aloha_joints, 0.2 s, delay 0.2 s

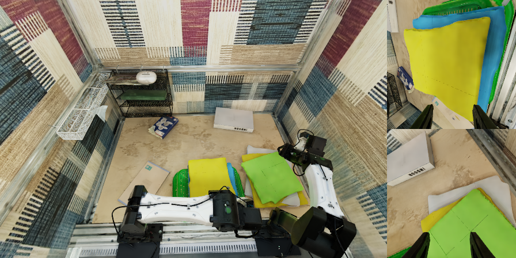R joints -27 64 52 -36 -19 11, 303 -400 186, 69 0 -73, -38 -86 -35, 50. L joints -94 103 103 -89 -34 -4, 75 -32 227, 54 -5 -84, -84 -2 -54, 48. Camera -112 60 890, 63 -1 -77, -3 -100 -1
[-1.637, 1.803, 1.802, -1.553, -0.600, -0.072, 0.53, -0.480, 1.124, 0.902, -0.627, -0.335, 0.185, 0.54]

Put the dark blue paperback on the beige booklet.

[-1.211, 1.575, 1.649, -1.283, -0.515, 0.472, 0.38, -0.480, 1.124, 0.902, -0.627, -0.335, 0.185, 0.56]
